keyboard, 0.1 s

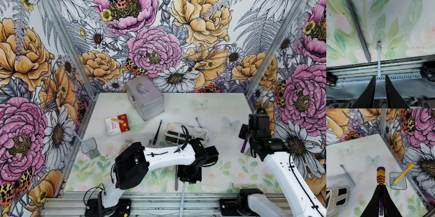R 410 661 427, 35 64 68, 91 -6 -41, 8. L 108 795 236, -5 98 -17, 98 1 -18, 20. Camera 883, 0 76 65, 100 0 0

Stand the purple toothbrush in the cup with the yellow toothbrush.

R> d3 x8
